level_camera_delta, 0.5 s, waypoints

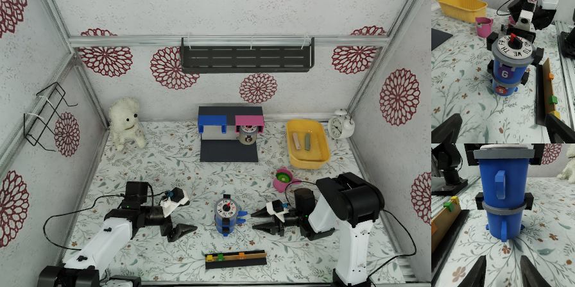R 139 858 363, -99 16 -3, -3 2 100, 41. L -84 769 344, 87 45 22, 30 -12 -95, 90. Camera 897, 0 77 64, 100 0 0

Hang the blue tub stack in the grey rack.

R499498501501500500501 L550532518519533457501
